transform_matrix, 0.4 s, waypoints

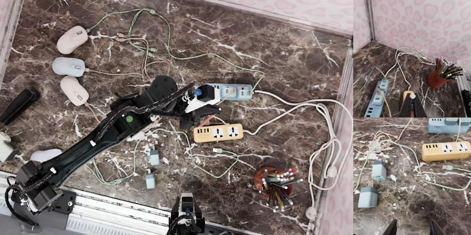R 113 -138 109, 67 17 -72, 25 -97 1, 44. L 385 -145 286, 14 -94 -32, -94 -23 26, 6. Camera 305 -52 1169, 4 0 -100, 24 -97 1
right matrix: 0.699 0.248 0.671 0.113 0.183 -0.969 0.167 -0.138 0.691 0.006 -0.723 0.109; gripper: 0.044
left matrix: 0.323 -0.936 0.141 0.385 -0.267 -0.233 -0.935 -0.145 0.908 0.265 -0.325 0.286; gripper: 0.006

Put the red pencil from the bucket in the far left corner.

left matrix: 0.112 -0.980 0.167 0.421 -0.666 -0.199 -0.719 0.004 0.738 -0.031 -0.674 0.246; gripper: 0.000
